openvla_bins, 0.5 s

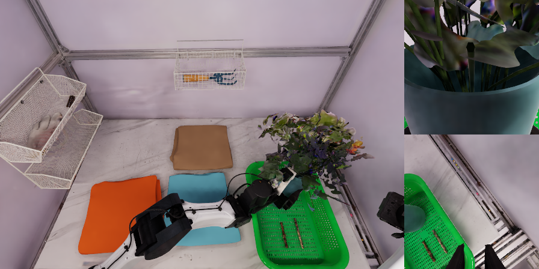R 469 191 522, 34 21 92, 81 43 -40, 19. L 303 163 730, 86 -32 41, 51 65 -57, 80. Camera 807, -3 -66 -75

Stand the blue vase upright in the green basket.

128 128 128 128 128 128 54 128 127 128 128 128 128 107
